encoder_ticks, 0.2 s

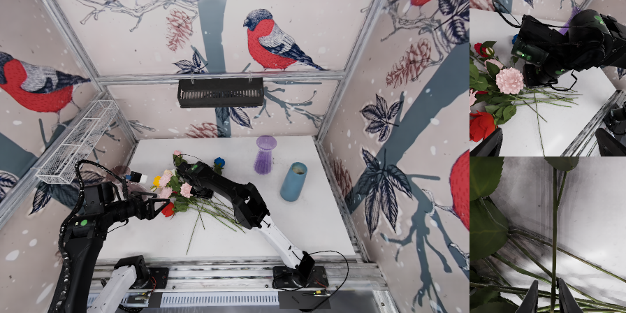R joints 52 146 136 -75 10 65, 334 81 39, 16 -3 -99, -24 -97 -1, 23. L joints 9 43 49 -52 49 7, 209 208 247, 56 -67 -49, -49 -74 46, 94. Camera -120 -74 871, 64 1 -77, -1 -100 -2
2641,3707,3592,1194,2158,2788,23,2155,2537,2603,1452,2606,2129,94

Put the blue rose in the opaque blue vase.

2632,3682,3555,1227,2156,2779,23,2155,2537,2603,1452,2606,2129,94
